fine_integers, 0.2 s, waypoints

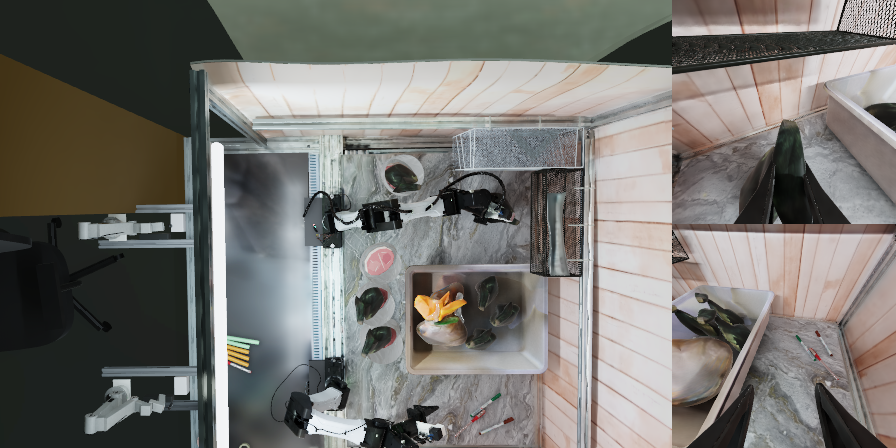R 339 -337 260, 88 16 -44, 17 -99 -1, 60. L 586 314 182, 86 -35 -36, -37 -93 1, 23. Camera 44 358 2020, -1 -3 -100, 100 -2 -1
33926,-33666,25964,-25811,-2173,-16013,6024,58640,31425,18176,23832,-4573,16262,2324

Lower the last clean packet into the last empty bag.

33926,-33659,25959,-25788,-2173,-16029,5998,58233,31429,19466,23814,-4578,16296,0
